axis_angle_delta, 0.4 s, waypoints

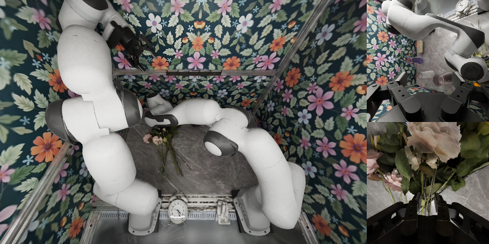R 440 222 96, -15 -13 -98, 45 -89 4, 26. L 492 240 604, -31 -64 -70, 0 74 -68, 85. Camera -91 84 916, 61 0 -79, 0 -100 0

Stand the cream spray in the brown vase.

right position: 0.1 1.1 -2.3; rotation: 0.61 0.77 0.18 2.5; gripper: 2.6
left position: 0.0 0.0 0.0; rotation: -0.96 0.13 0.25 0.1
